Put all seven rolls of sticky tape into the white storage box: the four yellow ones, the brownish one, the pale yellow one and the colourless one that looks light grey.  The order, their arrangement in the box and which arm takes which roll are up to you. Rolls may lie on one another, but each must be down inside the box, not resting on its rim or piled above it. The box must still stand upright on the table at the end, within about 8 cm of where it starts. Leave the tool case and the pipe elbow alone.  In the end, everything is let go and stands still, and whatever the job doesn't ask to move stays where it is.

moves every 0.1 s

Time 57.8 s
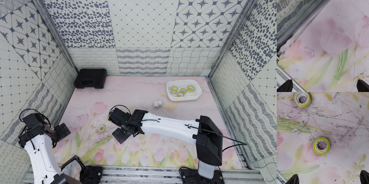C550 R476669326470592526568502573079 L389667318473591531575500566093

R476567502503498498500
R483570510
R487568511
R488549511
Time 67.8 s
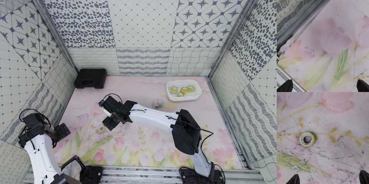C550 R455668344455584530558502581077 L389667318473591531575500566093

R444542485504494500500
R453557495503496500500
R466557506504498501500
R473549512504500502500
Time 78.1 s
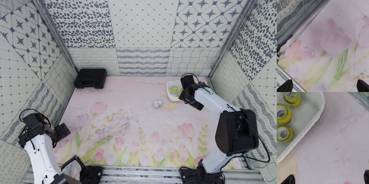C550 R582668371540585535573494432090 L389667318473591531575500566093

R488500495502495504500
R491498498502496503500
R491498498502496503500
R491498498502496503500
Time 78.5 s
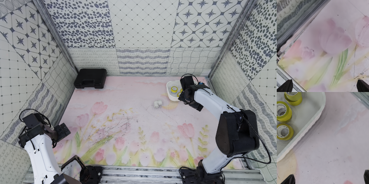C550 R581668371539585535573494432090 L389667318473591531575500566093

R491498497502496503500
R492498498501497503500
R495498500501498502500
R497500500
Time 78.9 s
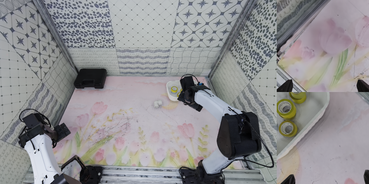C550 R580668370536585538575497434090 L389667318473591531575500566093

hold
hold
hold
hold
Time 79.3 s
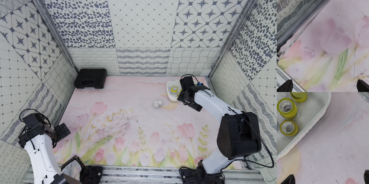C550 R579668370536585538575497434090 L389667318473591531575500566093

hold
hold
hold
hold
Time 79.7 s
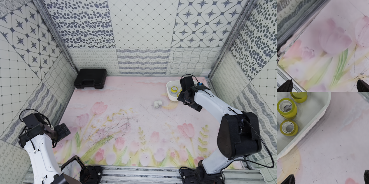C550 R579668370536585538575497434090 L389667318473591531575500566093

hold
hold
hold
hold
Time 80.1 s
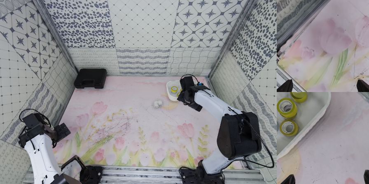C550 R579668370536585538575497434090 L389667318473591531575500566093

hold
hold
hold
hold
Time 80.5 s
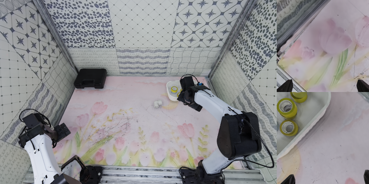C550 R579668370536585538575497434090 L389667318473591531575500566093

done
